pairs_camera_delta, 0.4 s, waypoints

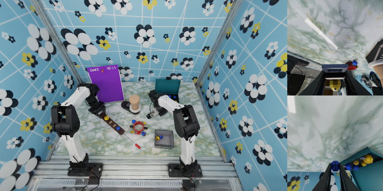R 145 131 950, 28 42 86, -48 -72 51, 20. L -296 142 868, 28 77 58, 62 -60 50, 40. Camera 880, 0 -63 -78

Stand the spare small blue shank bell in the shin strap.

R: position x=-112 y=-9 z=-59 rotation rx=+1.7 ry=-8.9 rz=+31.3 grip=-20 | L: position x=+0 y=+0 z=+0 rotation rx=+0.1 ry=+0.0 rz=+0.0 grip=-40
